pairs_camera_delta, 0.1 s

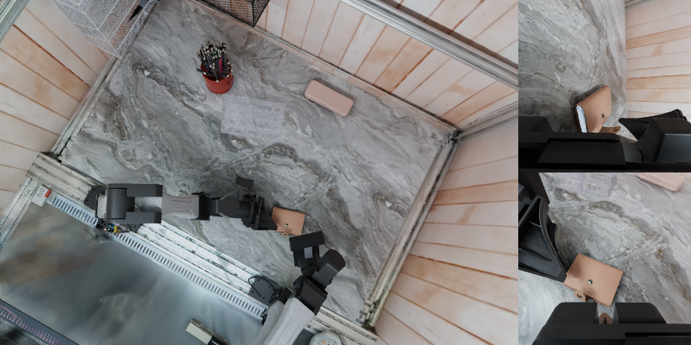R 128 219 1117, -15 -59 80, 98 -20 4, 0. L 36 168 1130, 93 12 36, 35 10 -93, 49. Camera 1182, 0 -13 -99

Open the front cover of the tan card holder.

R: position x=+0 y=+0 z=+0 | L: position x=+2 y=-4 z=-6 rotation rx=-1.8 ry=+1.2 rz=-3.3 grip=+1
